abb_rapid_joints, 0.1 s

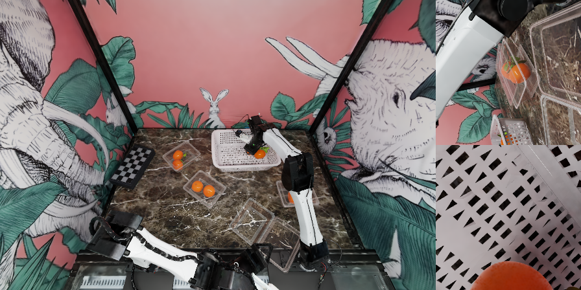R joints 18 141 129 -60 -1 -34, 526 -132 69, 29 11 -95, 76 -63 16, 44. L joints -106 83 45 9 -45 70, 0 -98 189, 49 -79 -36, -18 31 -93, 79. Camera -122 61 882, 64 -1 -77, 0 -100 1
T_ROB_R: MoveAbsJ [18.1,141.0,128.6,-59.6,-0.8,-34.2], vmax, fine, tool0;
T_ROB_R: g_MoveTo 43.6;
T_ROB_L: MoveAbsJ [-105.6,83.4,45.1,9.0,-44.9,70.5], vmax, fine, tool0;
T_ROB_L: g_MoveTo 79.1;

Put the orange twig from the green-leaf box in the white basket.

T_ROB_R: MoveAbsJ [18.0,140.6,124.4,-52.8,-1.5,-34.6], vmax, fine, tool0;
T_ROB_R: g_MoveTo 38.8;
T_ROB_L: g_MoveTo 79.9;
